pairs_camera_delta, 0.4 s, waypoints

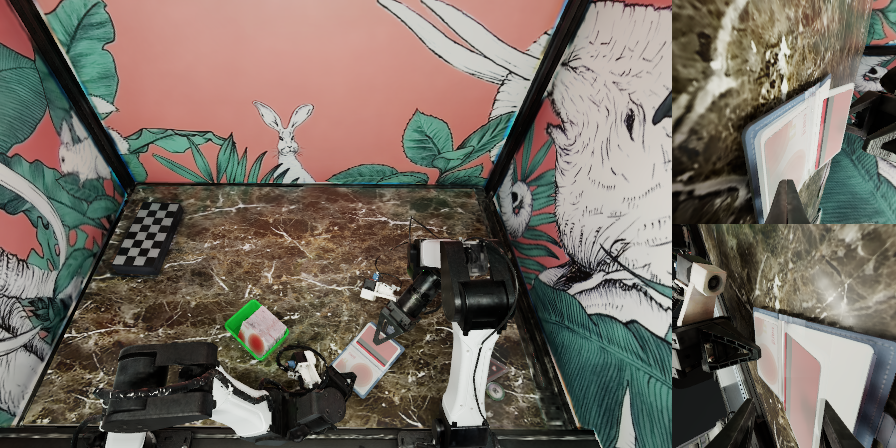R 105 261 866, -61 78 14, 41 16 90, 44. L 33 340 835, 59 -14 80, 37 -83 -41, 0. Camera 881, 1 -63 -77

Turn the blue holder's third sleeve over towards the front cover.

R: position x=-9 y=-5 z=-8 rotation rx=-0.2 ry=-0.7 rz=+1.3 grip=+1 | L: position x=+1 y=+1 z=+8 rotation rx=-0.1 ry=-0.4 rz=+0.4
